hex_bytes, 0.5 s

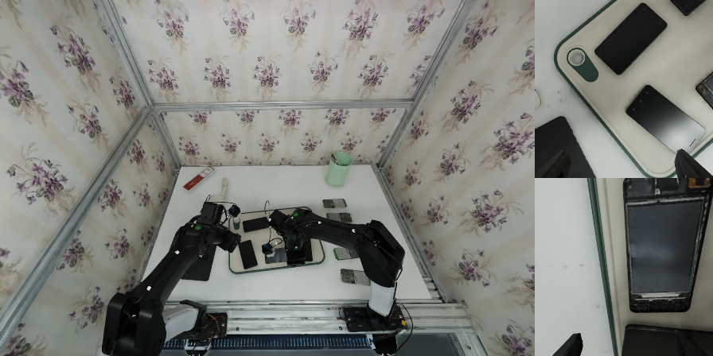R 89 837 337, 1 100 -5, -9 5 99, 68. L -152 771 391, 26 87 41, 84 1 -55, 78. Camera 899, -1 75 67, 100 1 0

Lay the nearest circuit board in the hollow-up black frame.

4B96BF80B7CB9118B041F80080080080080080023B
